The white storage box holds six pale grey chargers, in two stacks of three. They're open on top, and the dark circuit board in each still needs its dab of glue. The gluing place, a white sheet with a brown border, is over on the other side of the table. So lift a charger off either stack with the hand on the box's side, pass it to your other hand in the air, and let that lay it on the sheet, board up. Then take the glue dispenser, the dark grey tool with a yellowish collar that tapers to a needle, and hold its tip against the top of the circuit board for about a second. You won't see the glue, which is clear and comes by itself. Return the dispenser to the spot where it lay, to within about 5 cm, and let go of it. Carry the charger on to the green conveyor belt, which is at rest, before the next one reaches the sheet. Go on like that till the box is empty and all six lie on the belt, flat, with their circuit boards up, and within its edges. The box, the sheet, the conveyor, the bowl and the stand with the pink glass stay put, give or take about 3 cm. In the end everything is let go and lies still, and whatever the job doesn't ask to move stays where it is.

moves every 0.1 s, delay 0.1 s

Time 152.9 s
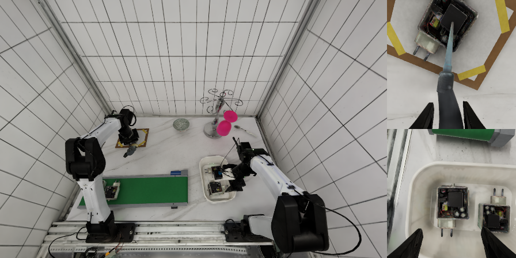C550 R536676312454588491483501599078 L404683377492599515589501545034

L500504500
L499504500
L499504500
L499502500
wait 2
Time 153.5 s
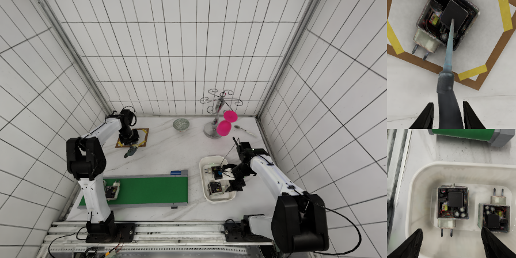C550 R536676312454588491483501599078 L404684377492599514589501545034

hold
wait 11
L501489498
L502479496
L514470493503500501490
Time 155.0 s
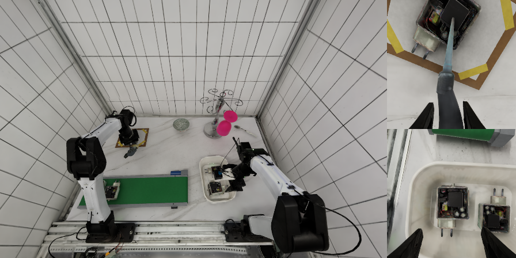C550 R536676312454588491483501599078 L404684376492599513589501545034

L526465490505500502490
L538470488507499502490
L548475487510499503490
L547483487510499503490
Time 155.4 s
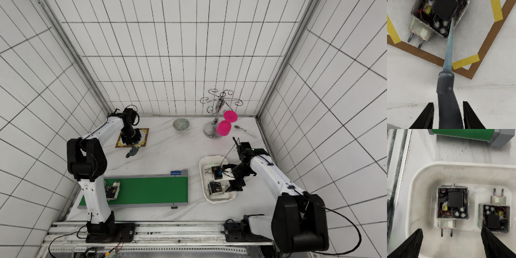C550 R536676312454588491483501599078 L411680374491599513589502545034

L543490490511497503490
L539492493512496504490
L538491495513495504490
L539489497514496504490
